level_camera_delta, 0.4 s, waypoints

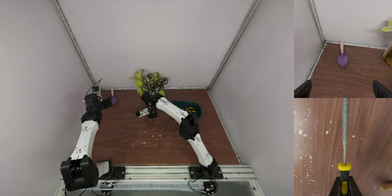R 13 800 497, -9 99 14, -20 -15 97, 14. L -318 622 525, -13 44 89, 99 0 15, 93. Camera 897, -1 76 65, 100 2 0

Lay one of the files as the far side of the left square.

R397510473514512513486 L500500500500500500500
